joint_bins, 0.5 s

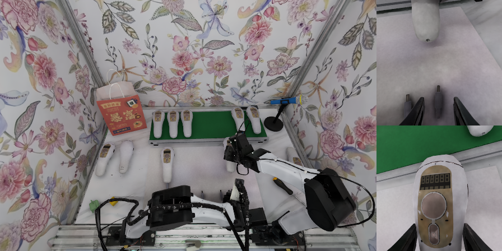R joints 30 86 50 -18 13 37, 343 -149 88, 60 10 -79, -12 -97 -21, 57. L joints -87 123 83 -30 -51 -65, 158 -137 50, 79 -16 -59, -20 -98 -1, 37. Camera -136 62 875, 64 1 -76, 0 -100 -1

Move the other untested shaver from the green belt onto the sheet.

132 119 99 147 133 134 91 128 128 128 128 128 128 97
